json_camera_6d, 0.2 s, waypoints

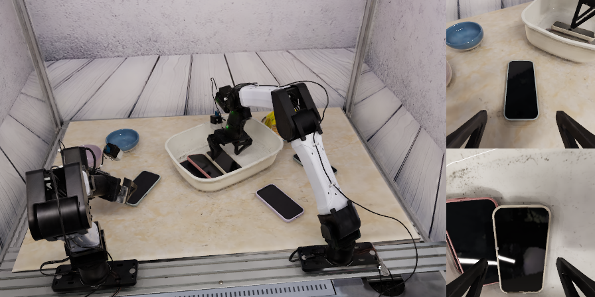R 9 18 1328, -23 74 63, 83 -18 53, 87. L -300 102 1155, 36 2 93, 90 24 -36, 86. Camera 865, -1 -80 -60
{"right": {"position": [0.009, 0.018, 1.328], "rotation": [-0.506, -0.642, 0.576, 0.830, -0.182, 0.527], "gripper": 0.087}, "left": {"position": [-0.300, 0.102, 1.155], "rotation": [0.234, -0.970, -0.069, 0.902, 0.243, -0.357], "gripper": 0.086}}

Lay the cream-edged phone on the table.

{"right": {"position": [0.008, 0.030, 1.333], "rotation": [-0.508, -0.624, 0.594, 0.832, -0.175, 0.527], "gripper": 0.087}, "left": {"position": [-0.300, 0.102, 1.155], "rotation": [0.234, -0.970, -0.069, 0.902, 0.243, -0.357], "gripper": 0.087}}
